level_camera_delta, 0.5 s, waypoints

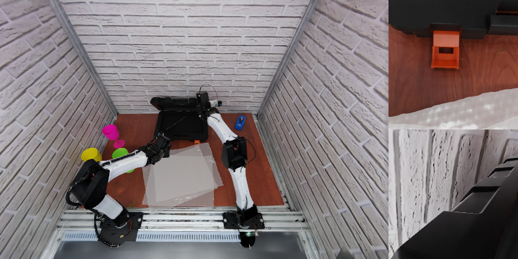R 56 650 762, -3 42 91, 9 90 -42, 70. L -186 793 486, -3 75 66, 100 1 4, 50. Camera 891, 1 78 63, 100 -1 0

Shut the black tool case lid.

R502511470506503509490 L499502499499500501501
